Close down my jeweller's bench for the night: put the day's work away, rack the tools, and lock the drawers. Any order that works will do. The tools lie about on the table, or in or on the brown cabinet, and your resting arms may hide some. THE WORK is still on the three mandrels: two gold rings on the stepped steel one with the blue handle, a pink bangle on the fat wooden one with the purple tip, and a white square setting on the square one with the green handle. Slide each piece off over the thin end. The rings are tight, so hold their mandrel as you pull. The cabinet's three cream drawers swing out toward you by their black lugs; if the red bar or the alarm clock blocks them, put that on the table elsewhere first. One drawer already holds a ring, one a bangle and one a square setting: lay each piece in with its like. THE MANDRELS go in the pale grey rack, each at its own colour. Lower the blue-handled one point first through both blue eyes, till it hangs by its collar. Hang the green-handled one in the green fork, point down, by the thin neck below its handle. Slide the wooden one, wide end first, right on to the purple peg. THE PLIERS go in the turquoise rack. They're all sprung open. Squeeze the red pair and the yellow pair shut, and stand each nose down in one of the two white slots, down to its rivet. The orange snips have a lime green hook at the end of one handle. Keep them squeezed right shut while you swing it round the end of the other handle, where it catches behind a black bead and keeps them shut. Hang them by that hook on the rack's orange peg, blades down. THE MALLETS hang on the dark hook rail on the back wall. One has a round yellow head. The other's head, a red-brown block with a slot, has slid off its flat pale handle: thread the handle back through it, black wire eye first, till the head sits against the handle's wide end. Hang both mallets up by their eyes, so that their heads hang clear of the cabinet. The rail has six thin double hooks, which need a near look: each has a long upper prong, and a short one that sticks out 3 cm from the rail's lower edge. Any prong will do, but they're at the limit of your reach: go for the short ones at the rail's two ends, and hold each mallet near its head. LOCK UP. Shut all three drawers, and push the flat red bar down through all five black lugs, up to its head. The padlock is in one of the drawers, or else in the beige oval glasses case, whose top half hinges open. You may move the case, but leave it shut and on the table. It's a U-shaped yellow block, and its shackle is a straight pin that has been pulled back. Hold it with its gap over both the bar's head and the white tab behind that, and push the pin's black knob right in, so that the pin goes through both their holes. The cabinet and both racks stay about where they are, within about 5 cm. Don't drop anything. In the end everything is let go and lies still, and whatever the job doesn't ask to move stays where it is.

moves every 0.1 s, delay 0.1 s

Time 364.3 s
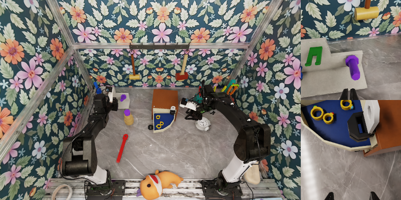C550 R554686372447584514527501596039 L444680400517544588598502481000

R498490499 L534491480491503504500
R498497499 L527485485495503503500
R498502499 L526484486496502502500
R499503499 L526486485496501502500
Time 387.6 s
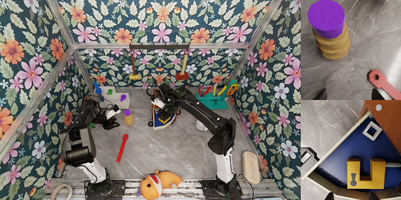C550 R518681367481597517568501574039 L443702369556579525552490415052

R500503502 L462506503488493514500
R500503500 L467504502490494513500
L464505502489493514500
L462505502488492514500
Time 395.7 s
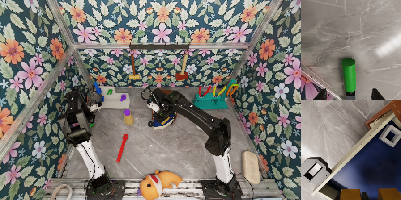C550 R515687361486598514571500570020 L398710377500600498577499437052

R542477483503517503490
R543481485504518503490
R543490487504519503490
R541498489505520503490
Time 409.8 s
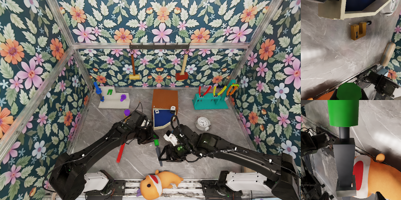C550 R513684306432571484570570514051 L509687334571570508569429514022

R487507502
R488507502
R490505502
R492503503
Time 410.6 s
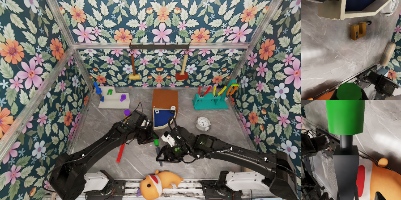C550 R511686306431571485570570514051 L509687334571570508569429514022

R495501502
R497500501
R498499500
hold
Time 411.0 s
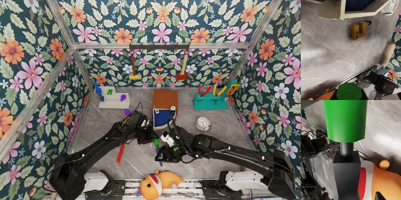C550 R509687306431571485570571513051 L509686334571570508569429514022

hold
hold
R500500500500500500460
R500500500500500500460
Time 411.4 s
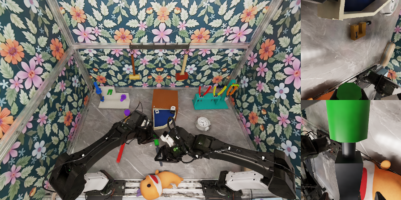C550 R509686306431571485569571513034 L509686334571570508569429513022

R500500500500500500466
R500500500500500500479
R500500500500500500479
R500500500500500500479
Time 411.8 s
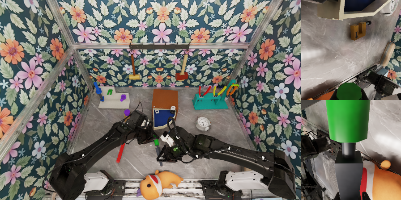C550 R509686306431571486570571513022 L509686334571570508569429514022

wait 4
R502499495
R503498489
R505498481
R506498477
R506497479
R504497489
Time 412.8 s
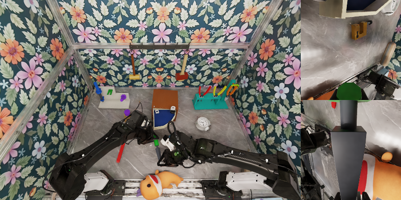C550 R510687299432571484570570514021 L509687334571570508569429514022

R503497493
R503497493
R503497491
R503496491
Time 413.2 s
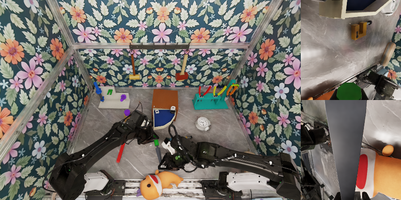C550 R511687296432571484570570513021 L509686334571570508569429514022

R503496493
R503496493
R503496493
R502496496
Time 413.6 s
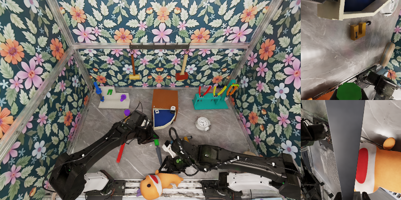C550 R512687292432571484570570513021 L509686335571570508569428514022

R501496499
R501497501
R501497501
R501496501
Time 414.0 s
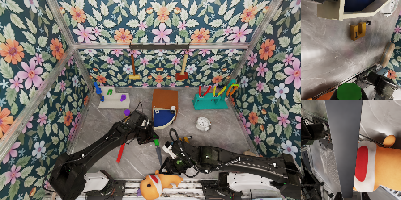C550 R512687292432572484571570512021 L509686335571570508569428514022

R500496501
R500496501
R500498500
hold
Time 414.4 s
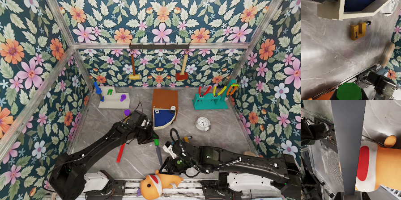C550 R512686292431571485569571513022 L509686335571570508569428514022

hold
hold
hold
R500495514504499498490 L493497509506499500490
R501491529508498495490 L487494518511497499490
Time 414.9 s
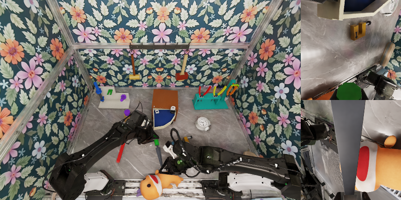C550 R512686292431571485569571513022 L509686335571570508568428513022

R501487539512497494490 L483491524515496499490
R500485544514495493490 L479492529518495500490
R503488542515493491490 L477497530519495502490
R505491542515493490490 L477501527518496503490
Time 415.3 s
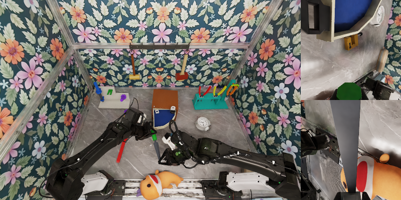C550 R511682305434575493572566521022 L505680342573564523565424505022

R506492543515493489490 L475501527518496504490
R507495543515493489490 L473498529520496504490
R507497541514493489490 L474497530520496504490
R507498543515493488490 L472496530520495504490
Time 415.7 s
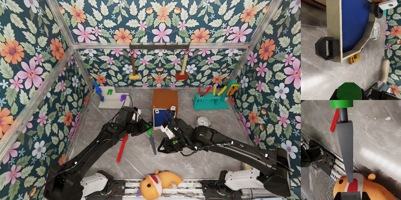C550 R511679319440580503576556532022 L498679350571560536566425495022

R507499544515493488490 L470497530520495505490
R506498544515494489490 L470497529519495505490
R507500545515494489490 L468495528520495506490
R507502546515494489490 L467494528520494507490
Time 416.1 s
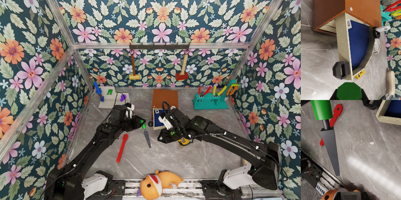C550 R511678333446584513579544543022 L489676358567555550568428487022

R506502545514494489490 L468495526520494507490
R505503546514494489490 L466494526520494508490
R505504547515494489490 L464494526520494509490
R505505546515494489490 L464494525519494509490
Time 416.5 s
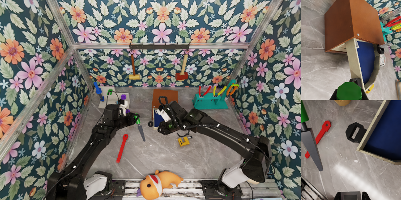C550 R512679346453585522580531551022 L479674365561549563573434480022

R504506548515495489490 L463493524519494509490
R502506551516495490490 L462493523519494510490
R501505551516495492490 L463494521518494510490
R502508549515495492490 L462494521519494510490
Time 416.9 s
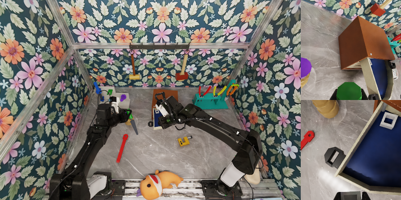C550 R513682359460586532580516557022 L467672372552542575579444476022

R501509548515495493490 L461495521519494511490
R499508543513496494490 L464496520517494511490
R499511534511497495490 L463497520516494512490
R499514526508498497490 L461498520517493512490
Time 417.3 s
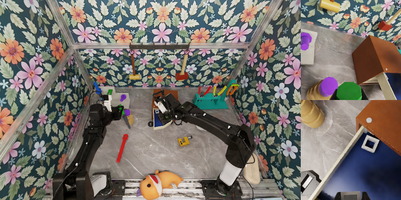C550 R514687370465585540579504561022 L456669378543533584585455474022

R499514520506498498490 L463499518515493511490
R501523514504499498490 L461501519515492512490
R502532510501499497490 L461499520516492514490
R503532508 L464499518515492513490
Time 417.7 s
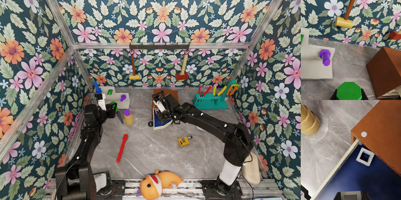C550 R513690373464582544578501562022 L444669384533526591591466476022

R502523508 L462502520515491514490
R502513508 L461503523516489515490
R502507507 L464503521514489514490
R503507506 L466508525514489514490
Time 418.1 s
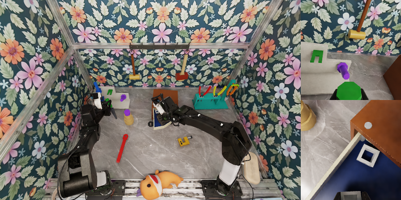C550 R513694373464582544578500563022 L435671391525518595595478480022

R504508505 L470508528515488514490
R504508504 L470510531514488514490
R502507503 L476507529513489512490
R501503501 L483497526513491510490
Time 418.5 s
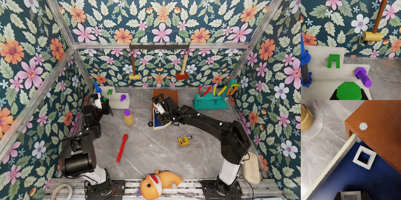C550 R514696375465583544578500563022 L429680399516515598598488485022

L489490523513492509490
L492491519511493508490
L494496516508494506490
L493499513506495505490
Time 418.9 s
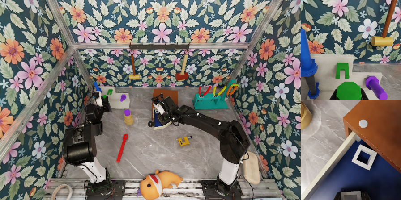C550 R514696375466583543578499563022 L427679405512508599599494489022

L493501511505495504490
L493502510505495504490
L494502510504495504490
L494503510504495504490
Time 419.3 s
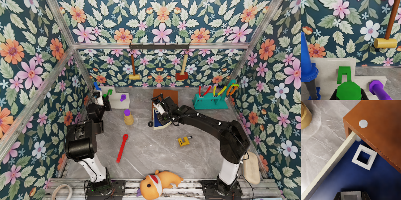C550 R514696375466583543578499563022 L427680408510506599599496490022

L494501508504496503490
L494500505503496503490
L494500503503496503490
L495499503503496502490
